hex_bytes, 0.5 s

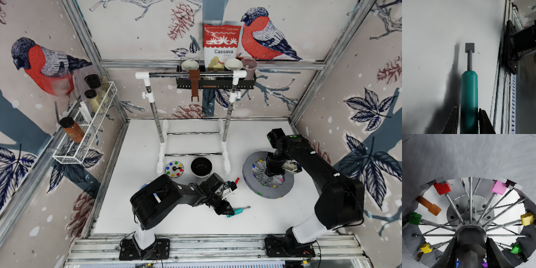R 341 763 395, -1 100 2, -14 2 -99, 32. L 152 861 238, 76 59 -28, 27 -66 -70, 20. Camera 894, 1 77 63, 100 -1 0

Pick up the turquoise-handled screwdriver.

800800800800800800FFF7FC7F180980680B805FFF
